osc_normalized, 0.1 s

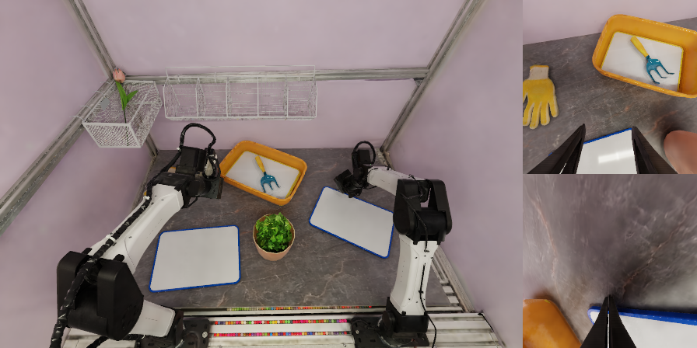R 512 -285 13, 40 18 -90, -73 -52 -43, 0. L 400 219 191, 59 -13 -80, -21 -98 0, 58. Camera -45 56 793, 63 -1 -77, -1 -100 0

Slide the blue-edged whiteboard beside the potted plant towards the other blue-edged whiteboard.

[0.000, 0.000, 0.000, 0.000, -0.002, -0.005, 1.00, 0.000, 0.000, 0.000, 0.000, 0.000, 0.000, -0.27]
